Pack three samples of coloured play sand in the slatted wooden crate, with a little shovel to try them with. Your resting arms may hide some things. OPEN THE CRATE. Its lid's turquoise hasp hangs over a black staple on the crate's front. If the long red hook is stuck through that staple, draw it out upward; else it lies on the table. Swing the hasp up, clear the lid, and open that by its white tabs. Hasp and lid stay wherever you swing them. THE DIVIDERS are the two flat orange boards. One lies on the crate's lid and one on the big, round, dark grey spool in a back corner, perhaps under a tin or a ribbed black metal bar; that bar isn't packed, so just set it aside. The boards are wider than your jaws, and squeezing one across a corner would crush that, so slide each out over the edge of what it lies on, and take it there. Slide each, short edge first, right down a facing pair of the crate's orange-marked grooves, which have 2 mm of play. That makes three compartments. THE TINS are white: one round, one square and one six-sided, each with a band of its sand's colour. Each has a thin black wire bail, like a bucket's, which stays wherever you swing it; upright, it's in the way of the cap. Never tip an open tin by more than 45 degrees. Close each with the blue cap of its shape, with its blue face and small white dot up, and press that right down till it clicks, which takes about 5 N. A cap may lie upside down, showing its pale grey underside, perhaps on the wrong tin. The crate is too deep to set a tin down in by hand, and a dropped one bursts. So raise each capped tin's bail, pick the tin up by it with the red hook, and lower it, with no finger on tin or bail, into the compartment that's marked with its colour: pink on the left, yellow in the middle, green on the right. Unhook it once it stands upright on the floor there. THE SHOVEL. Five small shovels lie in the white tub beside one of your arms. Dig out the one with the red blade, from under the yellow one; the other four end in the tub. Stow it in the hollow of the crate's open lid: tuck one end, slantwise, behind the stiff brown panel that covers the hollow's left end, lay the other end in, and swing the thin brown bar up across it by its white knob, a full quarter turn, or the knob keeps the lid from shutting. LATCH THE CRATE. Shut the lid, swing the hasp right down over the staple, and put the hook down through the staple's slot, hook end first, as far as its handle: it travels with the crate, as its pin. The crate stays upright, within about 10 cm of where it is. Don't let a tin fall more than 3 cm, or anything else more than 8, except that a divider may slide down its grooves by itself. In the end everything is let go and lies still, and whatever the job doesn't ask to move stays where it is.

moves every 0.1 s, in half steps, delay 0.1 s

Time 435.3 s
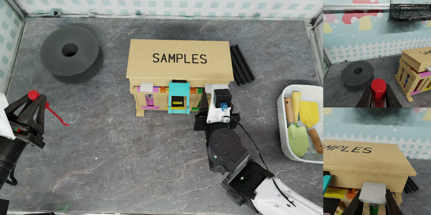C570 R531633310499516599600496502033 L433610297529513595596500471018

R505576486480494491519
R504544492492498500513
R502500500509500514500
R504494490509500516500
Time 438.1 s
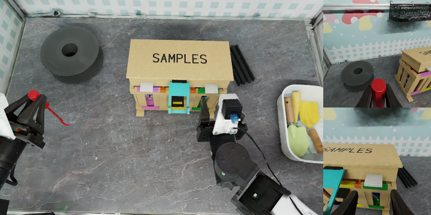C570 R532627302496517598600502504051 L433610297529513595596500471018

R498516502492500492500
R498508502494500494500
R496504504496500496500
R496500504
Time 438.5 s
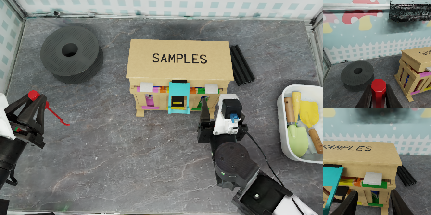C570 R532630301496520598600500504051 L433610297529513595596500471018

R496498504
hold
hold
hold
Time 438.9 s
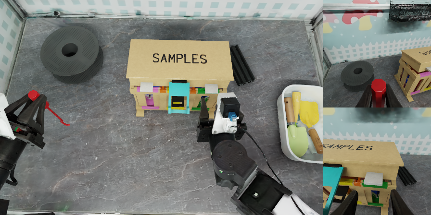C570 R532630302497521598600499504051 L433610297529513595596500471018

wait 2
R499500514
R497500526
R495500532502498502500
R499494528
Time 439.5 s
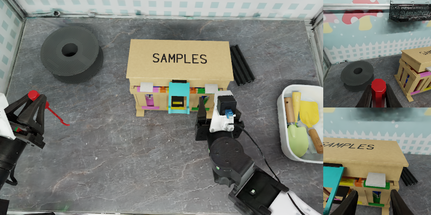C570 R531631304496523597600498504051 L433610297529513595596500471018

R501490524506498504500
R501488522506500502500
R503490524
R503492524
